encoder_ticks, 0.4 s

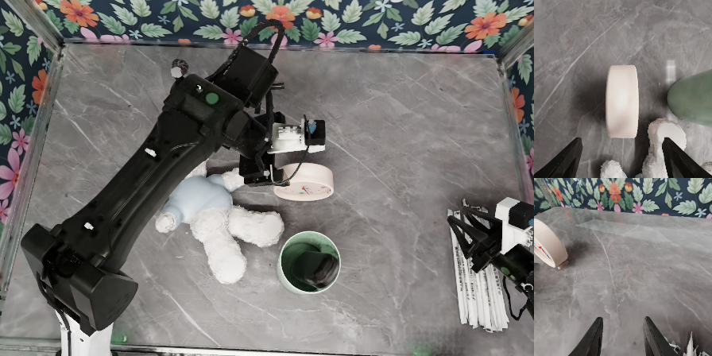R joints -40 85 30 1 -65 -42, 305 -362 102, 76 55 -35, 53 -84 -16, 38. L joints -31 127 124 -70 30 53, 380 -19 167, -5 -54 -84, -100 0 6, 76. Camera 156 0 762, 31 2 -95, 4 -100 -1
1592,3016,2388,2061,1303,1569,38,1693,3499,3461,1251,2386,2654,76

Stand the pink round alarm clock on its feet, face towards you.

done
